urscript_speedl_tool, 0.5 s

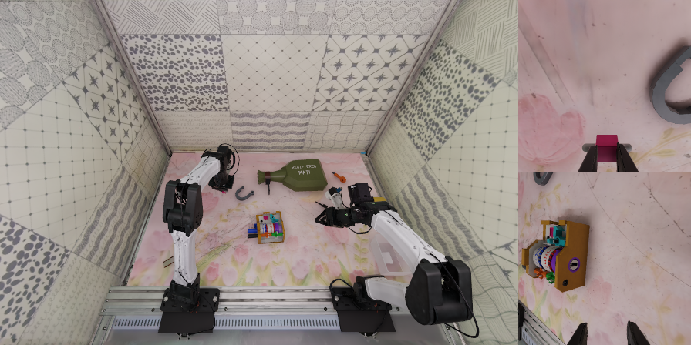R 245 756 378, -60 76 25, 80 58 17, 31. L -164 808 561, -3 99 14, 99 5 -15, 16. Camera 882, 0 77 63, 100 0 0

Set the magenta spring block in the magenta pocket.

speedl(in_tool([0.000, 0.000, 0.000, 0.00, 0.00, 0.00]), a=5) # right
rq_move(173) # right
speedl(in_tool([-0.049, 0.090, -0.028, 0.07, 0.03, -0.07]), a=5) # left
rq_move(255) # left
